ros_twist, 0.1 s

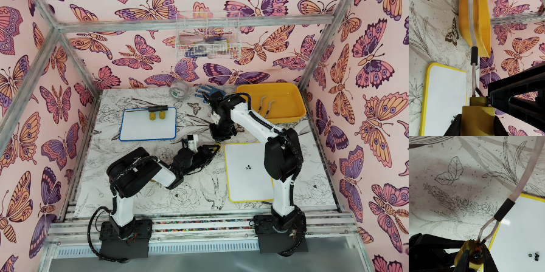R 332 -80 125, -1 17 -99, 22 -96 -17, 14. L 300 -69 102, 55 -81 -18, 1 -21 98, 31. Camera -150 -9 974, 51 -1 -86, -4 -100 -1

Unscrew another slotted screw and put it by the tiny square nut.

right_twist: {linear: {x: -0.003, y: 0.004, z: 0.003}, angular: {x: -0.03, y: 0.27, z: -1.35}}
right_gripper: {position: 0.014}
left_twist: {linear: {x: 0.000, y: 0.000, z: 0.000}, angular: {x: 0.00, y: 0.00, z: 0.00}}
left_gripper: {position: 0.000}
